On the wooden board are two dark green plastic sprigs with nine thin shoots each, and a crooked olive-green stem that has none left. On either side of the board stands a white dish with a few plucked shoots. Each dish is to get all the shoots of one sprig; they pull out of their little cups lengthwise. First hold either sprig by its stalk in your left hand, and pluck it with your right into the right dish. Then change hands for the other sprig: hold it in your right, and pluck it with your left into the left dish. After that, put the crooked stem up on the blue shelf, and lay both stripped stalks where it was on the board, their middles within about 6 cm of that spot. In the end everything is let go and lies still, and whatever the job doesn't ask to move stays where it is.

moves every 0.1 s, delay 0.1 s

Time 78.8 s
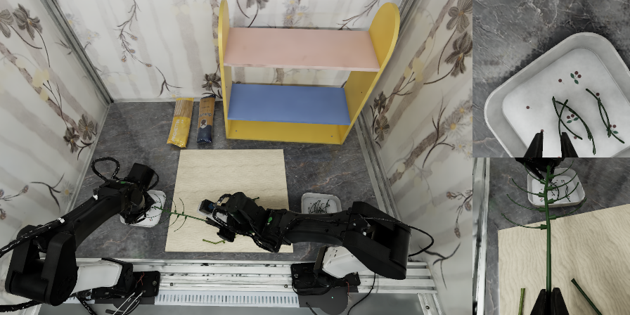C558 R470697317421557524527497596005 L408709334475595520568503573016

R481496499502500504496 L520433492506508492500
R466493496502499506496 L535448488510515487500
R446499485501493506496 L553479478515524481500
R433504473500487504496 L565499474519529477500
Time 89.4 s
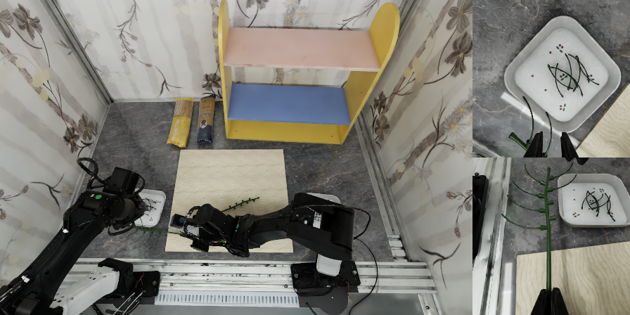C558 R449706310419557514515497599004 L412696323490594532581489557017

L506514503496501499500
L504514507494501499500
L504509507497501499500
L505502506
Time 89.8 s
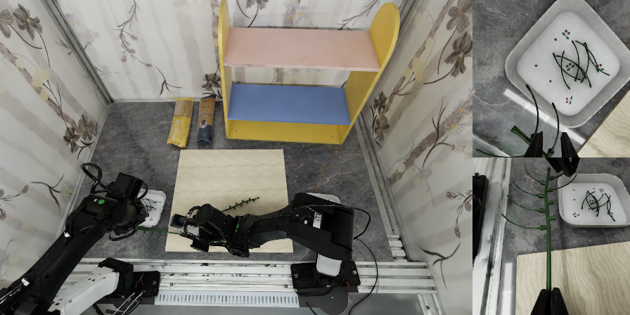C558 R449706310419557514515497599004 L412700322489596525582495557017

L505499505503501497500
L505499505503501497500
L505499505503501497500
L505499505502500497500
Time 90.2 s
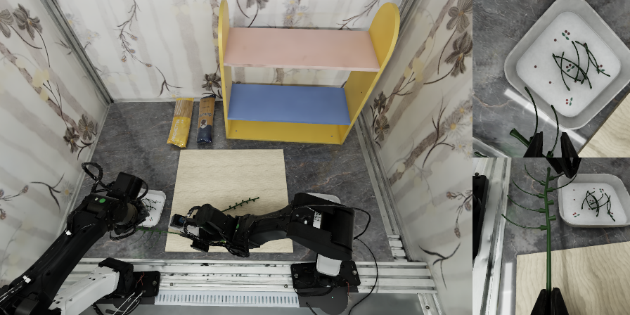C558 R449706310419557514515497599004 L412700322489596526582494557017

L505500503502500498500
L503500502
L502501501
hold
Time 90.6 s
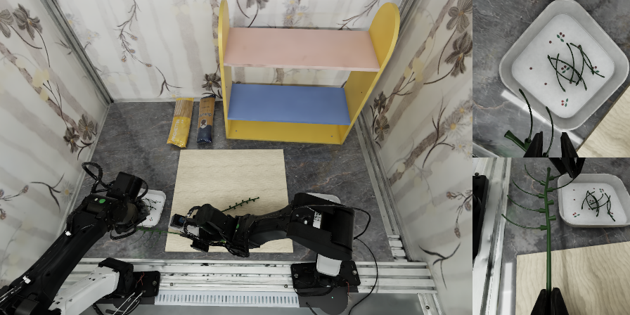C558 R449706310419557514515497599004 L413700323491596528582492557017

hold
hold
hold
L503491505503498498500
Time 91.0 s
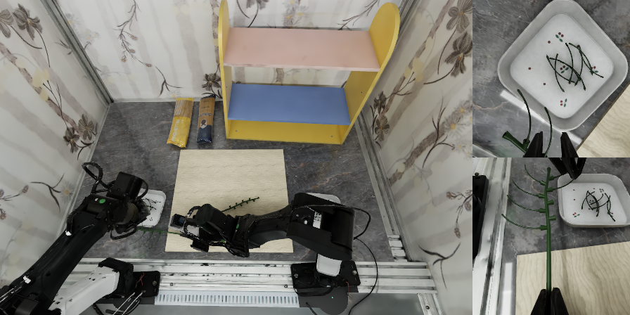C558 R449706310419557514515497599004 L413700324491596528582491557017

L507483511506497497500
L509479513508498496500
L511476515509499496500
L503493505502500499500
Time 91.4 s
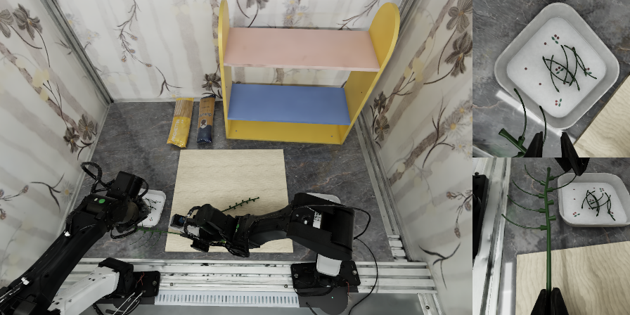C558 R450706310419557514515497599004 L415698325492595530580488558017

L497511496494502502500
L496512495493502503500
L497510496494502502500
L499503499498501501500
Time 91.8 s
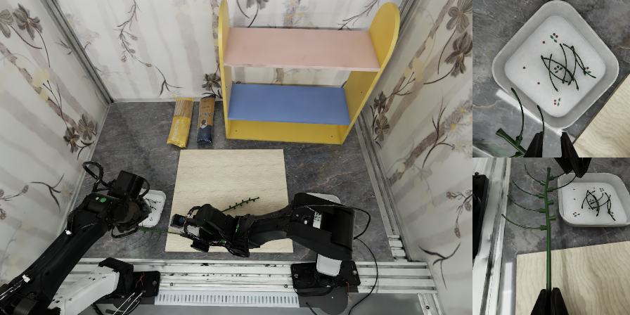C558 R450706310419557514515497599004 L415699324492596528580489558017

hold
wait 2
L498510496492501503500
L497520492486501505500
L496523490483501505500
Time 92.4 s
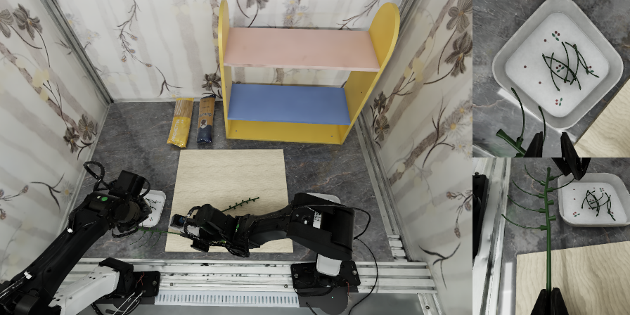C558 R450706310419557514515497599004 L415701324491596525581492559017

L496520489484501505500
L496511491490501503495
L497505493494501502495
L498501495496501502485
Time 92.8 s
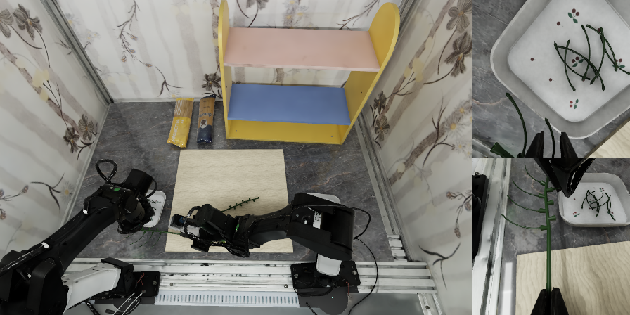C558 R450706310419557514515497599004 L414707322487599511581504559014

L499501496497501501488
L497493517499503501500
L495485538501504500500
R499498500 L487479563502504500500
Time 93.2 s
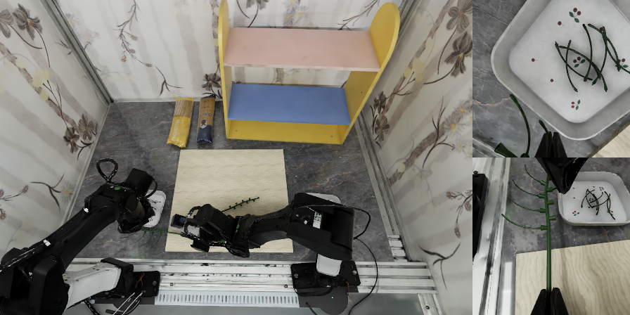C558 R450706310419557515515497599004 L413707323486599509581506558003

L482476579504503500500
L483483567503502500498
L487489549501502500498
L497511518502501500498
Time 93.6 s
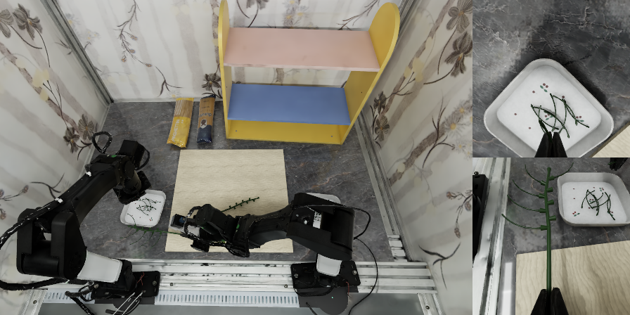C558 R450706310419557514515497599004 L408702347486598512581504559003

L503529499504499501498
L503537486501499501498
L501532484498499502498
L500511496500499502515
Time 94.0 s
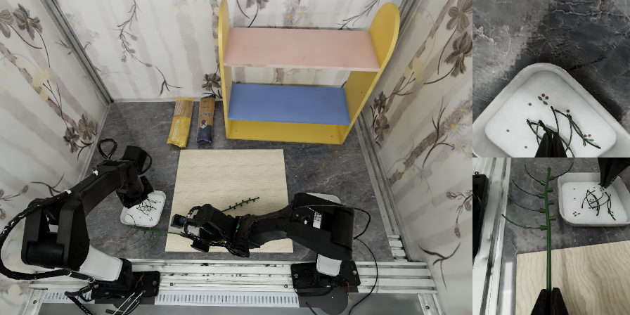C558 R450706310419557514515497599004 L408712343487599509581506559003

L499500498499499503515
L498482495498499503512
L497465492498499503500
L498449487503496501500
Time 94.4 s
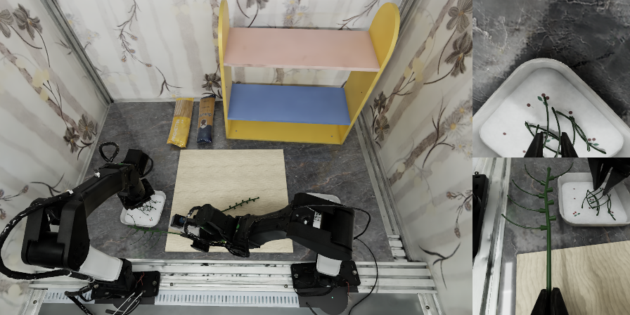C558 R450706310419557514515497599004 L408712341486599508580507559016

L499438484509494499500
L497456465515490499500
L495477450518487498500
L494496447514489500500
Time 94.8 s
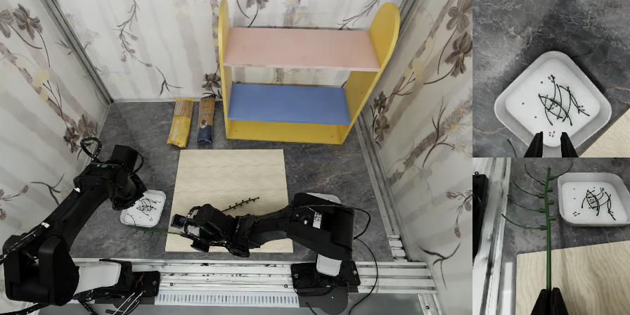C558 R450706310419557514515497599004 L408696334488596525576493564016

L493502456509491501500
L497507483500496501500
L500515498493500500500
L500513503492501501500
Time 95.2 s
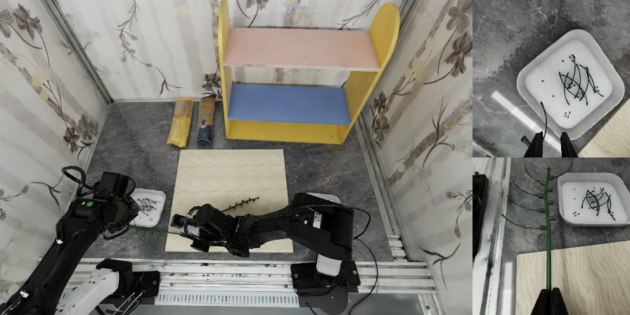C558 R450706310419557514515497599004 L407697325488594532572486568016

L500508503495501500500
L500499503
L500496503
L500496503
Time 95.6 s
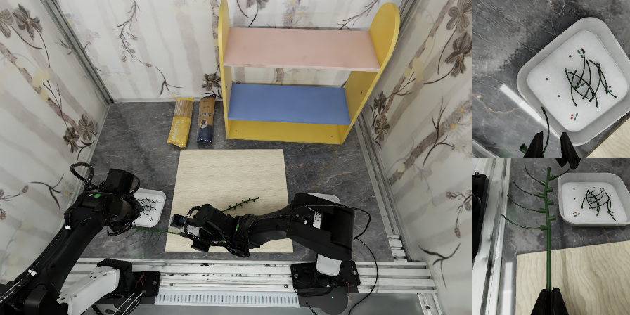C558 R450706310419557514515497599004 L407701325488596524573492568016

L500497503
L500496503
L500496502
L500497502
L500497502
